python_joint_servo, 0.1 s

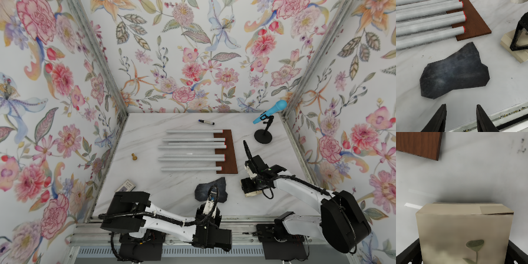R joints 26 73 36 -41 3 13, 206 -215 33, 21 5 -98, 23 -97 0, 87. L joints -98 91 49 -35 -52 -74, 94 3 88, 77 -24 -59, -31 -95 -1, 37. Camera -133 63 887, 63 0 -77, -1 -100 0
right.servo_j([0.451, 1.266, 0.629, -0.719, 0.052, 0.231])
right.gripper.move(0.087)
left.servo_j([-1.712, 1.585, 0.852, -0.606, -0.911, -1.287])
left.gripper.move(0.037)

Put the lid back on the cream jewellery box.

right.servo_j([0.449, 1.280, 0.627, -0.714, 0.049, 0.230])
right.gripper.move(0.084)
